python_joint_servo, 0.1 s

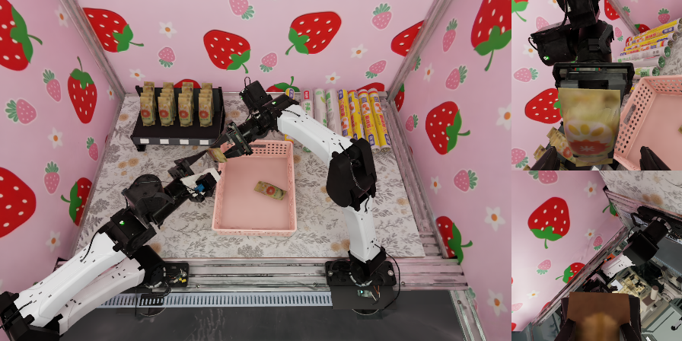R joints 39 122 112 -52 -71 74, 271 112 253, -46 84 -28, -52 -51 -68, 31. L joints -41 33 29 -1 -2 45, 220 121 276, 77 -63 -11, -51 -50 -70, 63. Camera -167 -3 889, 51 1 -86, -1 -100 -1
right.servo_j([0.684, 2.125, 1.962, -0.910, -1.233, 1.300])
right.gripper.move(0.031)
left.servo_j([-0.721, 0.584, 0.500, -0.020, -0.039, 0.778])
left.gripper.move(0.063)

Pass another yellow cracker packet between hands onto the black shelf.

right.gripper.move(0.029)
left.servo_j([-0.703, 0.651, 0.504, 0.093, 0.004, 0.783])
left.gripper.move(0.064)
